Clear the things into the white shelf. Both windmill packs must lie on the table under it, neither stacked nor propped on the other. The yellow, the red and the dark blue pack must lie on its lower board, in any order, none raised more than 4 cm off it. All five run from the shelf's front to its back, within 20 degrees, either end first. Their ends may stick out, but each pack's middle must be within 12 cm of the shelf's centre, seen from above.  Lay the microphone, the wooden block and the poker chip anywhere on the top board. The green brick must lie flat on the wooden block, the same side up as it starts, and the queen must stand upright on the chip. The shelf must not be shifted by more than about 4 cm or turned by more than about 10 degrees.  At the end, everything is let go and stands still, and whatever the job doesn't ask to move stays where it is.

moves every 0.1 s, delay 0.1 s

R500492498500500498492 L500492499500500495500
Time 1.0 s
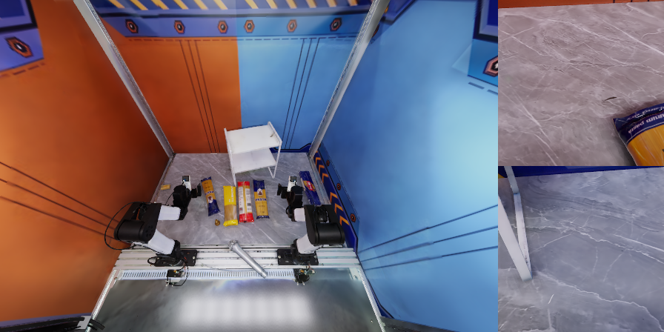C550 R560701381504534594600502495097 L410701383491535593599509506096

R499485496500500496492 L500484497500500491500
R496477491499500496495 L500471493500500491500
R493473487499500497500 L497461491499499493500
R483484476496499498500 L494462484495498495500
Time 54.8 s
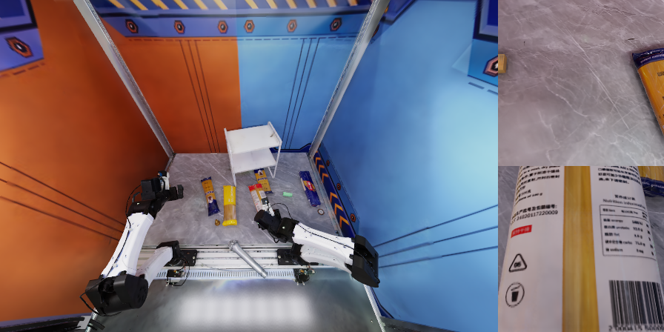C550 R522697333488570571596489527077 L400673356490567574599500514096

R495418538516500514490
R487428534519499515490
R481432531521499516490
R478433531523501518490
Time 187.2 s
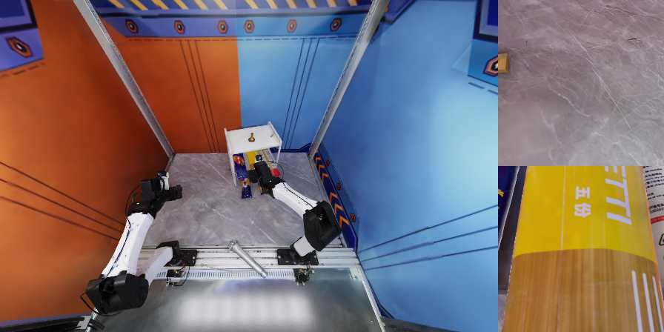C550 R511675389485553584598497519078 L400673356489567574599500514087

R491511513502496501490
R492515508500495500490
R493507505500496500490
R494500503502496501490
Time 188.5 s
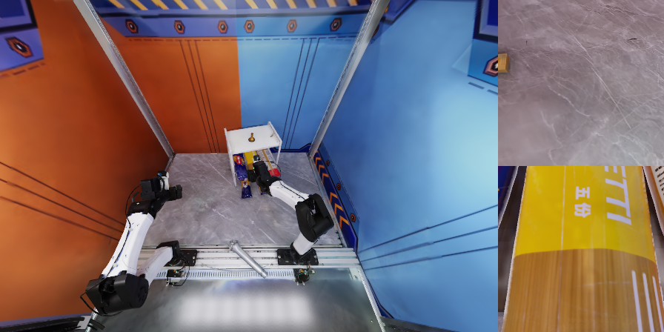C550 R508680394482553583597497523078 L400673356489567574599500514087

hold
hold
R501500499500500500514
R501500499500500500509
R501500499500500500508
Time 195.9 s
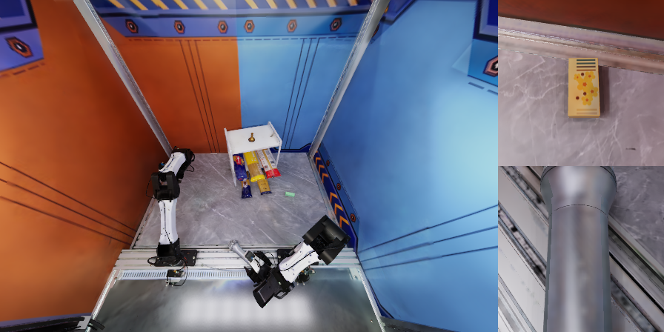C550 R499719280439561551562496578070 L371702396430570485481503598087

R498502502
R499503503
R500503503
R500502503
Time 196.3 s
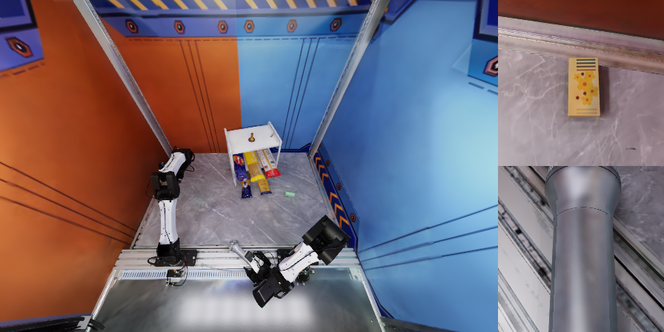C550 R499719280439561551562497579070 L371702396430570485481503598087

hold
hold
hold
hold
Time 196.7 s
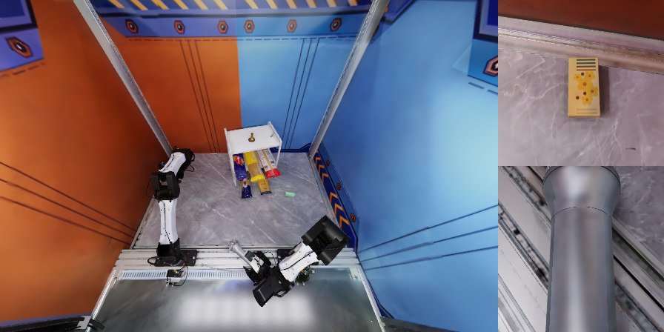C550 R498720280438560550562497579070 L371702396430570485481503598087

hold
hold
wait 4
R501501500500500500460
R501501500500500500460
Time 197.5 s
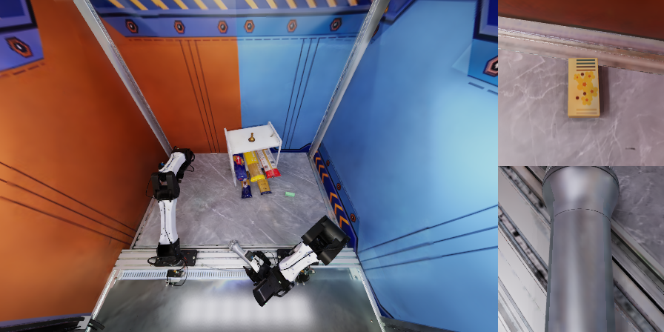C550 R498720281438560551562497579061 L371702396430570485481503598087

R500501500500500500460
R500500500500500500467
R500500500500500500467
R500500499500500500467
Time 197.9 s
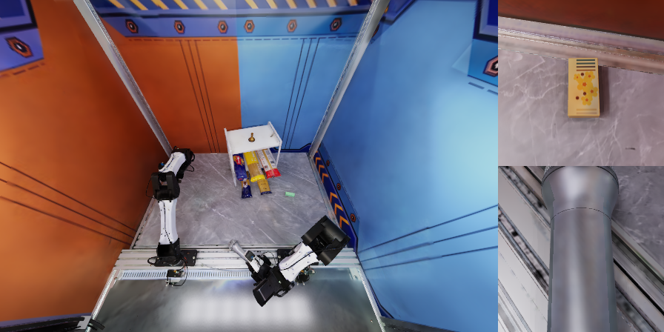C550 R498720281438560551562497579034 L371702396430570485481503598087

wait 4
R499490501500501501490
R497480502500502503490
R497461508500503505490
R496444513500505507490
R501432523501508507490
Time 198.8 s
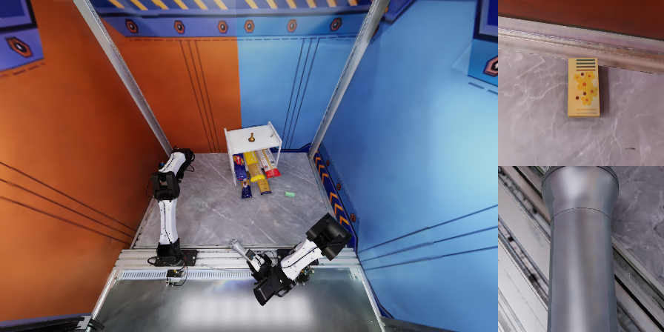C550 R499715282438559552563497578034 L371702396430570485481503598087

R508429533503509504490
R518432542505510500490
R523434547506510498490
R526435547506509497490
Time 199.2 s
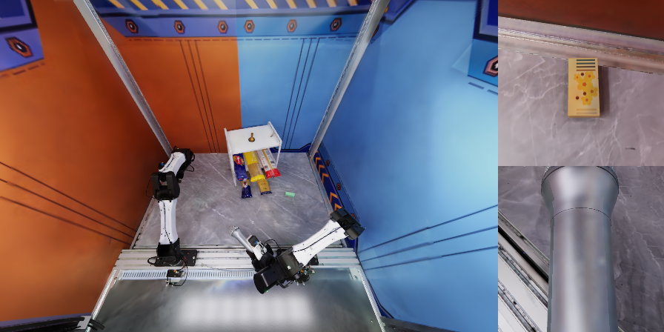C550 R500694292440556557571505570034 L371702396430570485481503598087

R526437545505508497490
R526438542504507497490
R525439538502506497490
R523439535501505498490
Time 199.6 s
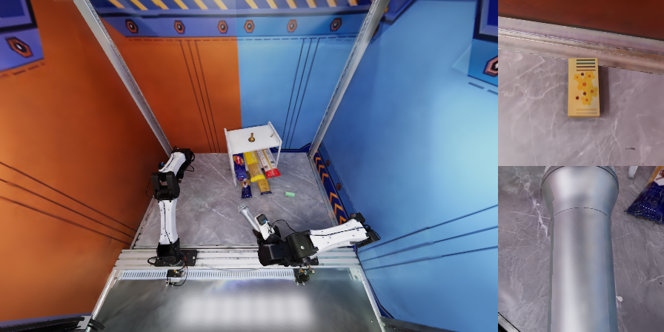C550 R509673308450553569582503557034 L371702396430570485481503598087

R521439533501503499490
R520440533501502500490
R519438532502501502490
R516438532503499502490
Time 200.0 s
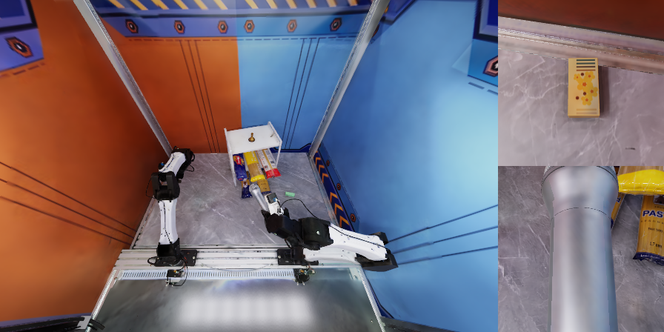C550 R519655323463552577590501543034 L371702396430570485481503598087

R511438531504497502490
R509439533504497502490
R508438535505496503490
R507439541507496504490
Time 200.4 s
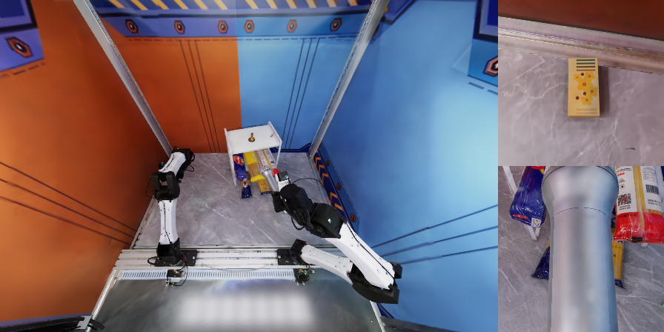C550 R529639336475553581595498531034 L371702396430570485481503598087

R506439545508496504490
R501443551509495504490
R497446556510495504490
R491454561510495504490
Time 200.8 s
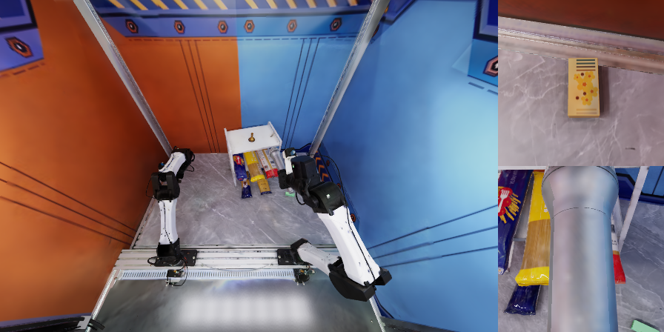C550 R536627354483554583598497522034 L371702396430570485481503598087

R487459566511495505490
R483460568513494506490
R480460571515495506490
R477462572516494506490
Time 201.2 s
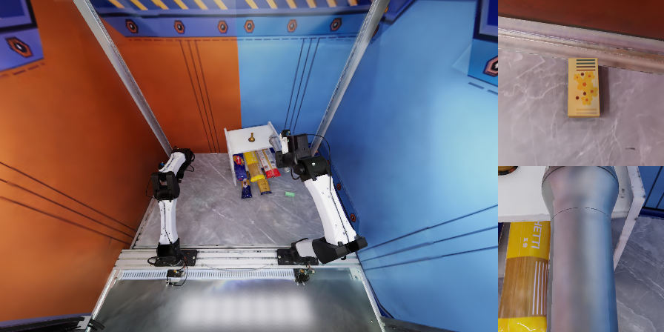C550 R535625376487557581598496519034 L371702396430570485481503598087

R474464573516494506490
R474467572516494506490
R473469572516494506490
R475475563515494506490
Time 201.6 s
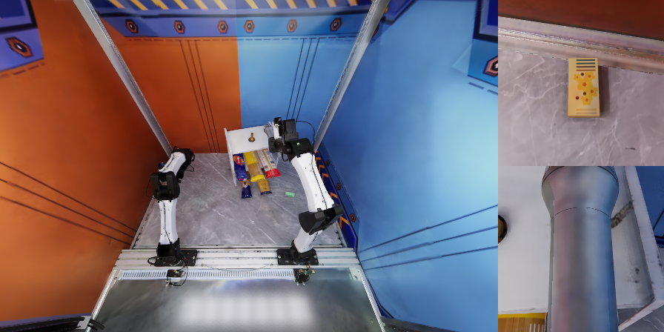C550 R530626399486556582598496520034 L371702396430570485481503598087

R477479555514494506490
R483490538510494505490
R486497527507495504490
R490501515505495503490
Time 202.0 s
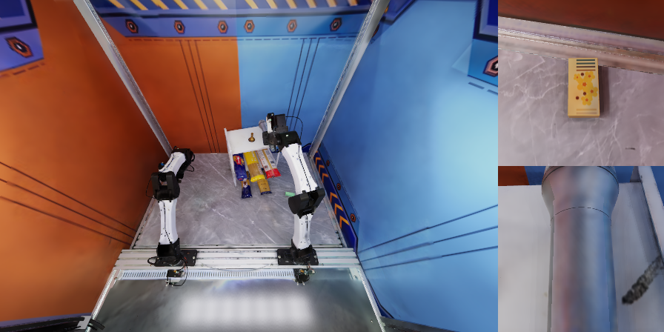C550 R525632415485555582598496520034 L371702396430570485481503598087

R491503510504495503490
R491497509505495504490
R492493504504495503490
R493493500503495503490
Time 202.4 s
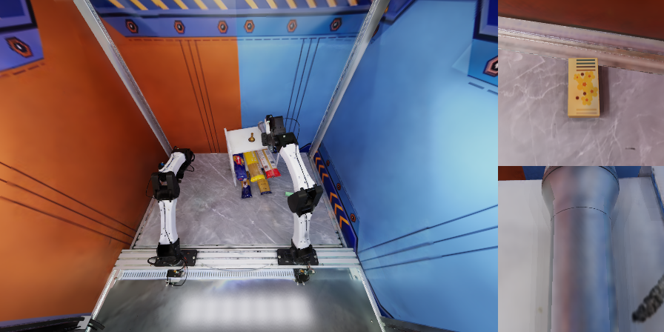C550 R524636419485555582598496520034 L371702396430570485481503598087

R493493500503495503490
R493492500503495503490
R493493500503495503490
R494493500502495503490
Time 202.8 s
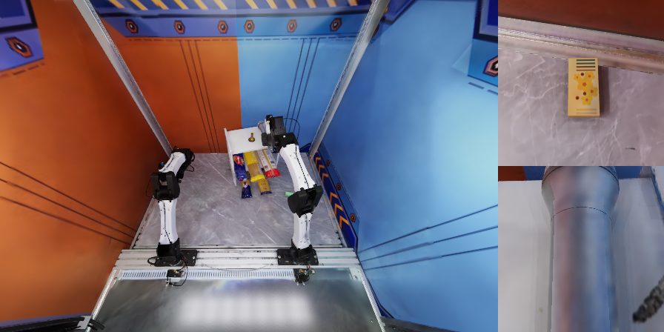C550 R524636419484555582598496521034 L371702396430570485481503598087

R495493500502496502490
R495493500502498502490
R496494500
R498494501
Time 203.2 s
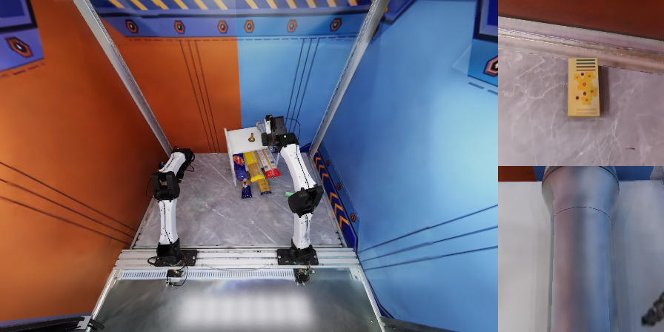C550 R523636418481555582597498524034 L371702396430570485481503598087

R500494501
R500494501
R500494501
R501494501
R501494501
R501494501
R501494501
R501495501
R501495501
